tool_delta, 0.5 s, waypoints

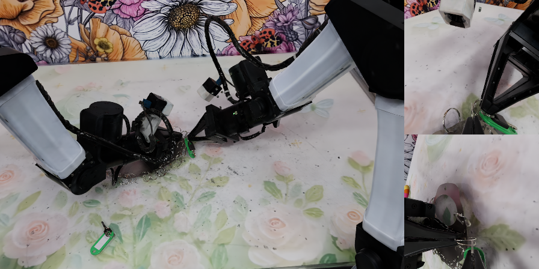R -30 475 470, -82 56 12, 55 72 43, 1. L -69 473 467, 74 33 59, 62 -1 -78, 2. Camera 512, -1 71 71, 100 2 0

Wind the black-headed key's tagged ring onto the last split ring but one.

R504506504504493502499 L495495504501495500498
